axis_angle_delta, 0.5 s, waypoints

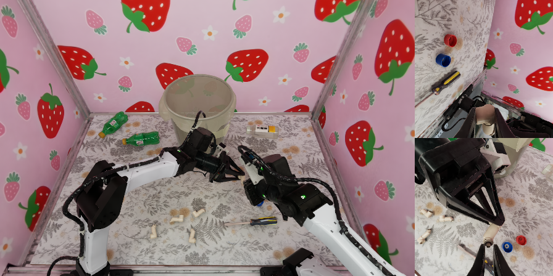R 235 -169 196, 60 36 -72, 52 -86 1, 12. L 283 -146 169, -16 -90 -41, 14 -43 89, 22. Camera -146 -43 875, 64 0 -76, -1 -100 -1

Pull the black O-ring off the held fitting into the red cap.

right position: 0.7 0.3 -0.6; rotation: 0.45 -0.29 0.84 0.5; gripper: 1.2
left gripper: 1.2
